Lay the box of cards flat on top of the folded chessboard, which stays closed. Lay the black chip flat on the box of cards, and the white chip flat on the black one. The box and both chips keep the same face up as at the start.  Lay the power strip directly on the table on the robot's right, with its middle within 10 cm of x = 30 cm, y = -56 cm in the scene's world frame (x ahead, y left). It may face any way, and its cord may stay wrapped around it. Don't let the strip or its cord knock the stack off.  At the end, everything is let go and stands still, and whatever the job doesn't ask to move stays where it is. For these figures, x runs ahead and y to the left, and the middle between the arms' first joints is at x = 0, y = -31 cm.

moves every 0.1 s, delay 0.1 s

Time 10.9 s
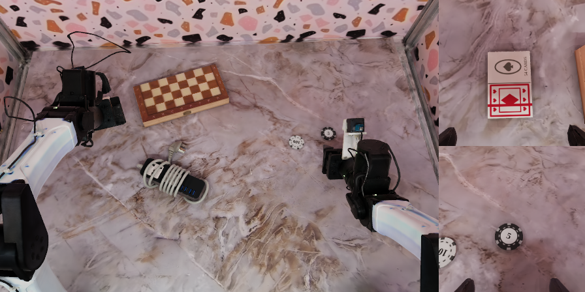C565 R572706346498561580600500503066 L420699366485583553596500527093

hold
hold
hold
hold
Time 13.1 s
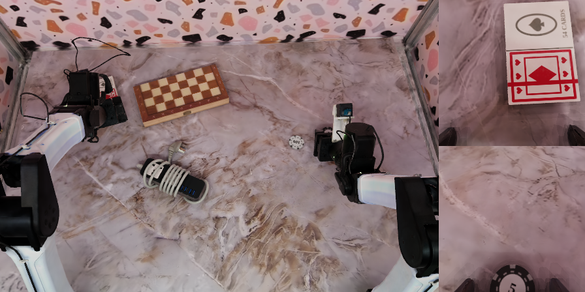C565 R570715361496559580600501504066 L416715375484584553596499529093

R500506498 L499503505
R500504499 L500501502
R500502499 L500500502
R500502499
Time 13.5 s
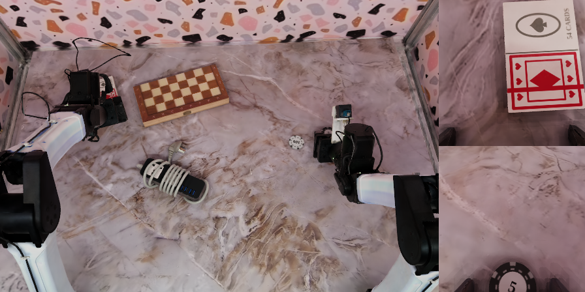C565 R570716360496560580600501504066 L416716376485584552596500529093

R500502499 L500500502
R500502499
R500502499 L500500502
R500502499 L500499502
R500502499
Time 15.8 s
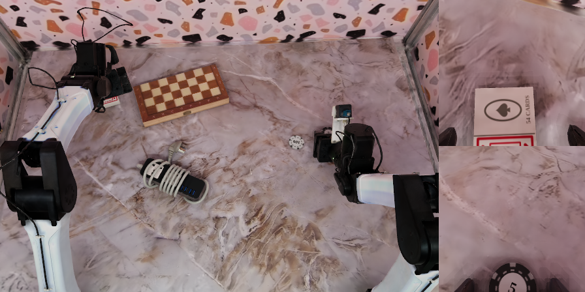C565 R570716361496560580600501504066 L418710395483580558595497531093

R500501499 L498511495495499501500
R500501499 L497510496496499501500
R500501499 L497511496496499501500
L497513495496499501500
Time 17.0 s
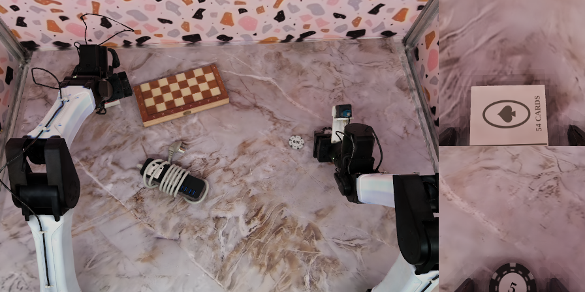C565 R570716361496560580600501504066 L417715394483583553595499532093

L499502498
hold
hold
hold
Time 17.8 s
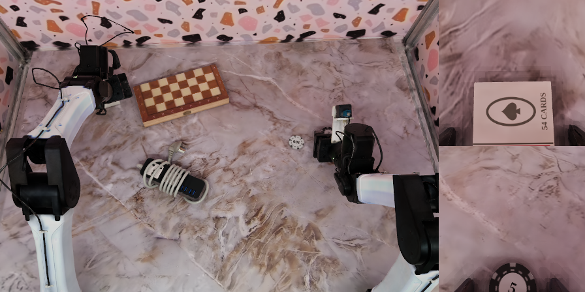C565 R570716361496560580600501504058 L417716394482584552595500533085

R501501499499501500478 L501499501501500500462
R501501499499501499488 L501500500501500500480
R502501499499501499488 L501500500500500500481
R501501499499501499488 L500500500501500500481
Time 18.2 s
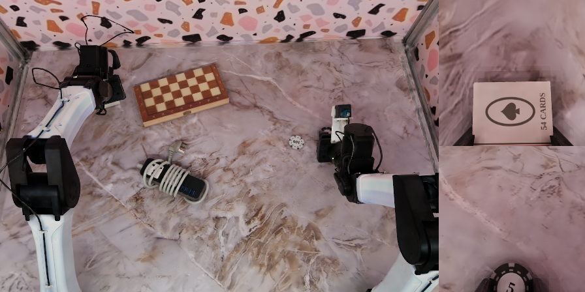C565 R570716361496560580600501504038 L417716394482584552594500533058

R501496500500500500490 L500489501503500500490
R501491501502500500490 L500478502505500500490
R501484502503500500490 L502464504507501500490
R501477504506500500490 L504450505509501500490
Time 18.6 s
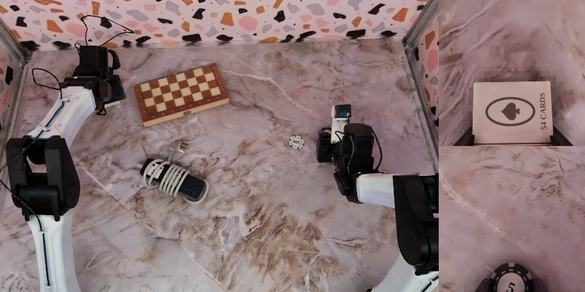C565 R570716360496561579600501504038 L417716394482583552594500533058

R501473506507500500490 L505441505511501500490
R497465511510500500490 L517436505512504500490
R494457515513499500490 L530438504511506500490
R492451519515499500490 L538447503509508500490
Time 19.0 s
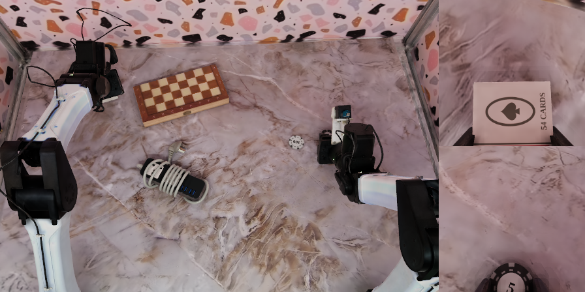C565 R569716358496563577600501505038 L418708395482580557595499532058

R489448525515498500490 L546460501506509499490
R485448529514497501490 L547467500505510499490
R483449532514497501490 L545468500504510499490
R480452531512497501490 L546467501505510499490
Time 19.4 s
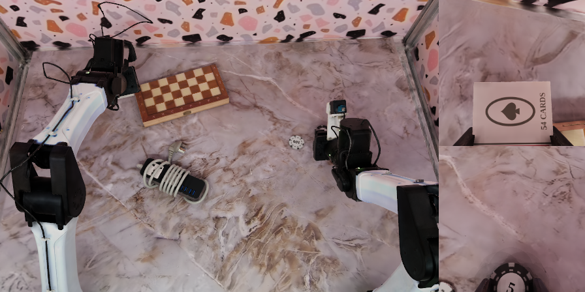C565 R565711361493562578600501508038 L432704394487580559597498524058

R478456529511496501490 L548467502505510499490
R478459529510496501490 L547470502504510499490
R478462528509497501490 L548474501503511499490
R478466528507496501490 L548481500502511499490
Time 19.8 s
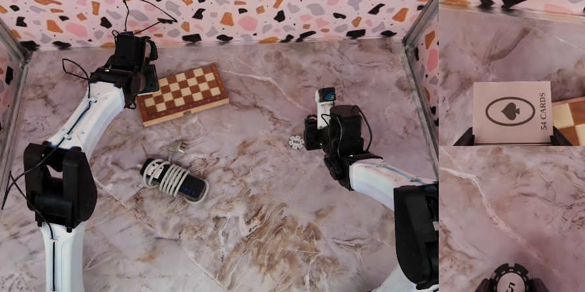C565 R558705365488562578599501514038 L446699394493578562599498514058

R478470527506496501490 L546491498500511500490
R478475526505497501490 L548499497498511500490
R478477525505496501490 L549501496498512500490
R478477524505496501490 L548499496498512500490
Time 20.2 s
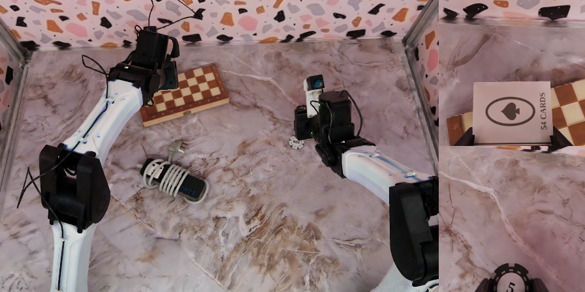C565 R550701370485563576598501519038 L460696395498577563600498505058

R486477522507498501490 L533496496499509500490
R488476521507498502490 L526501498498507500490
R489477520508498502490 L520507497497506500490
R487476522508498502490 L520511499497506500490
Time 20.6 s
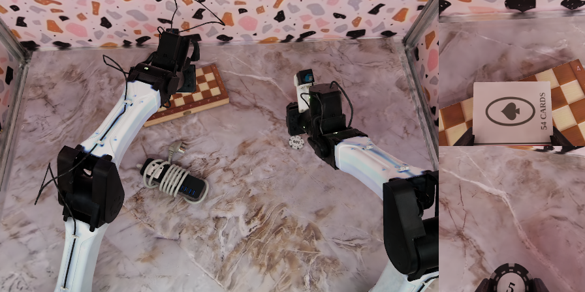C565 R546701372483566573598500522038 L471697394503578562600498498058

R487475521509498502490 L518512497496506501490
R489475520509498502490 L519507497497506500490
R491476519509499502490 L516503497498506500490
R492476520509499502490 L511502497498505499490
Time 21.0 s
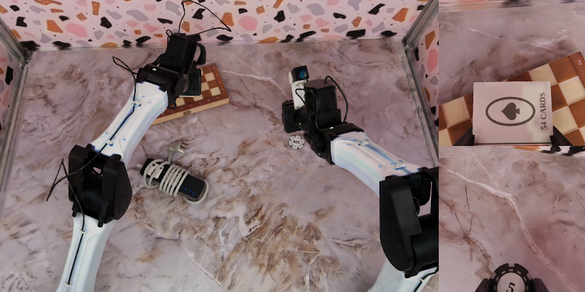C565 R543700373482567572597500524038 L474703394503581559600500496058

R492476520510499503490 L507502498499504499490
R492476520510499503490 L507504499499503499490
R492476520510499503490 L507506499498503500490
R492475520510499503490 L506508499498503500490
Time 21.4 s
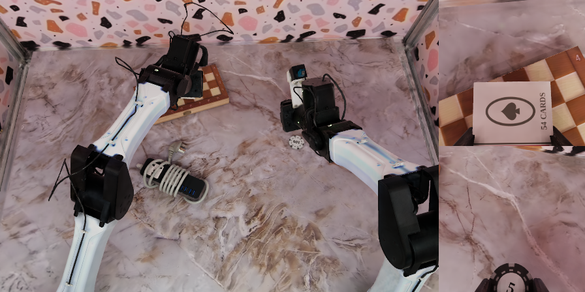C565 R542700373482568571597500524038 L475704393503581558600500495058

R493475520510499503490 L507505499498503500490
R494476519510499503490 L507500499499503499490
R495476518510499503490 L507495500500503499490
R495477518510500503490 L507493500501503498490
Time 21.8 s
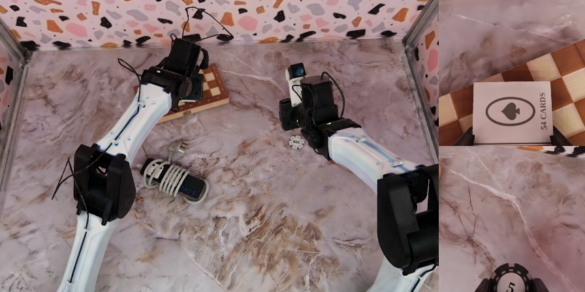C565 R542700374482568571597500525038 L474707393502583556600501495058

R495476518511500503490 L507494500501503498490
R495478517510500503490 L507494500501503499490
R496482514509500502490 L506494500501503499490
R497486511507500502490 L506494500
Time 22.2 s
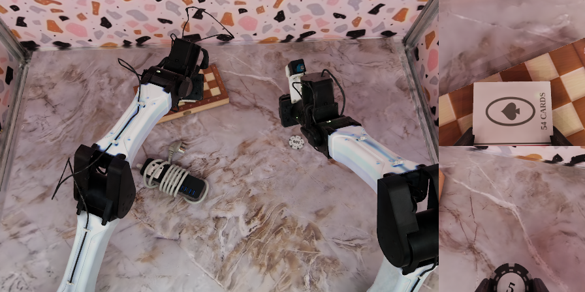C565 R541697376481565573597500525038 L475707393503583556600500494058

R498491507505499501490 L504494501
R499495504503499501490 L502494502
R499498502 L501495502
L499497501
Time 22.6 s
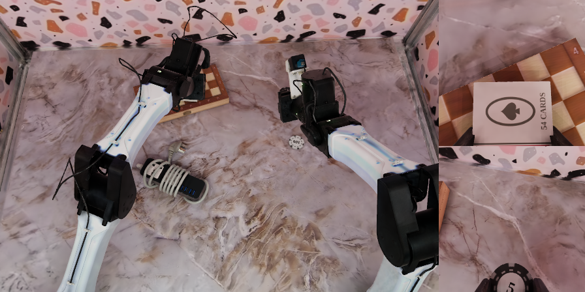C565 R540694378479561577597501525038 L476706393505582556600500492058

hold
R501501499
R501501499
R501501499
R501501499
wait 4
L499504500
L500509500498500501490
L500510499
L500511500
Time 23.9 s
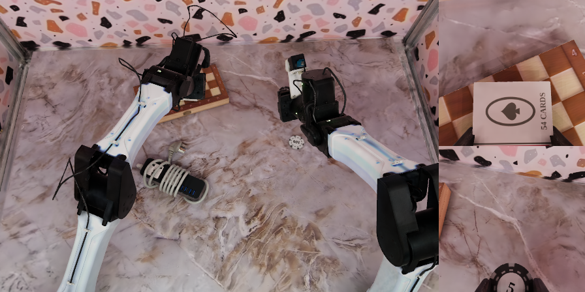C565 R540694379479561577597501526038 L476706393505582557600500492058

L499513499498500501529
L499513499498500501529
L499513499498500501522
L499513499
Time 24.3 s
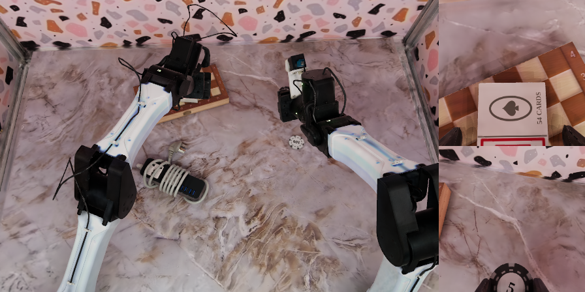C565 R540694379479561577597501526038 L476705393505582557600500492084

L499513499
L499513499
L500501499499500500500
L500488500502500499500
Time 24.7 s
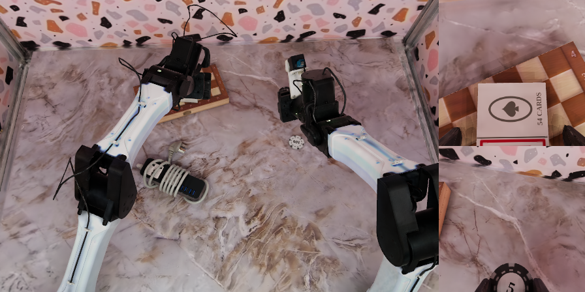C565 R540694378479561576597501526038 L476706393505582557600500492085

L496470497504500498500
L492456495506500497500
L493454495507500497500
R488499503500499500490 L487447494509500496500
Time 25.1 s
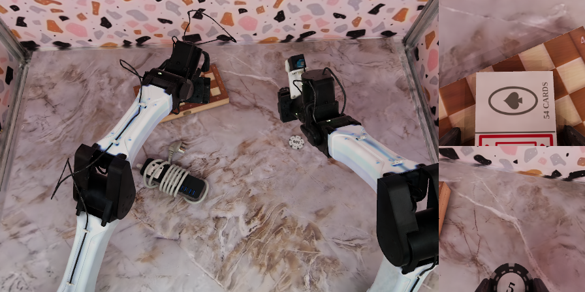C565 R540694378479561576597501526038 L476708391504584554600501492085

R476498506501497500490 L480451492509500496500
R463496510502495500490 L473462488506500497500
R455497512502494501490 L472467489506499497500
R455498512501495501490 L475469490506500497500
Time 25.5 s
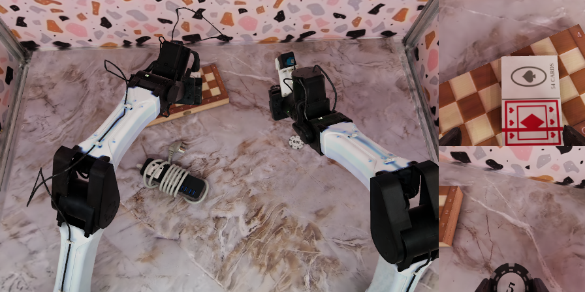C565 R532693380475560576595501531038 L470701386505582556600500492085

R471499509 L484472494506500497500
R473499510500498500490 L484471492506501497500
R471499511500498500490 L480471489505501498500
R463499514501497501490 L474472484504501498500
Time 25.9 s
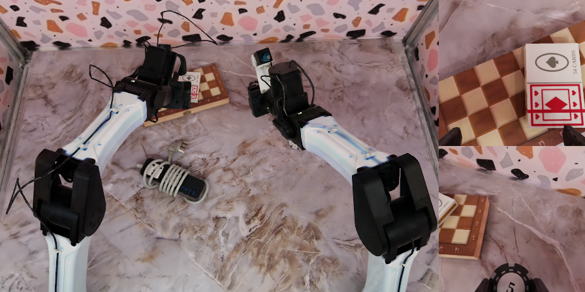C565 R520692383469559575593501537038 L464701382505582556600500492085

R469501509 L478470490505500498500
R467502507500497500490 L476470488506500498500
R467501509500497500490 L473473484505501498500
R461499513501496501490 L468475477504501498500
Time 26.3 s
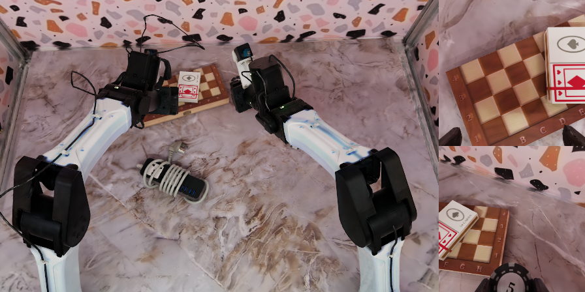C565 R508691385464557574590501543038 L456699377504583556600500492085

R470501509 L474474485505500498500
R471503507500497500490 L474473485505501498500
R471504507499497500490 L473475483505501498500
R466501511500497500490 L467479475503502499500
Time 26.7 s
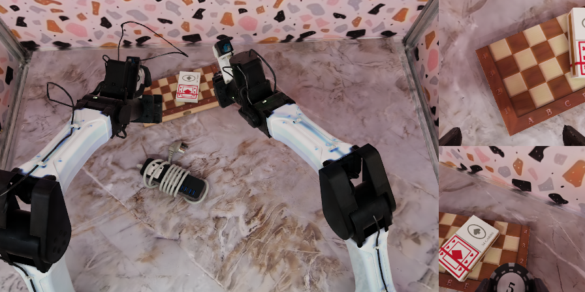C565 R497690388460556573588501548038 L447697370504583556600500493085

R474503507 L474478482504501499500
R476505504499497500490 L475477483504501499506
R478506504498498499490 L475479481504502499506
R473504507499497500490 L468482474503502499500
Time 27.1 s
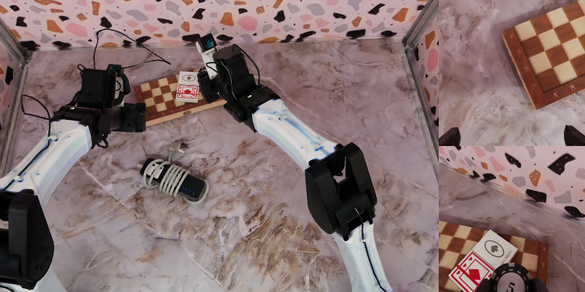C565 R488689391457555572586501551038 L438696364504583555600500493088

R480506505 L474481481503501499500
R481514501498498499490 L476480482504502499500
R482520501497498498490 L476482480503503499500
R480523505497497498490 L469485472502503499500
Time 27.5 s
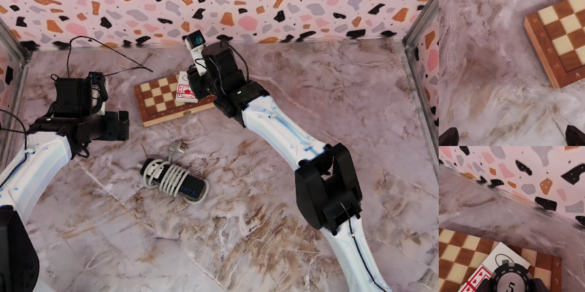C565 R482689393455554571585501553038 L428694357504583555600500493090

R485520503497498498490 L475484479
R491522500496499498490 L479485479502502499500
R496520498496499498490 L483487479501503499500
R496517499497499498490 L483490477500503499500
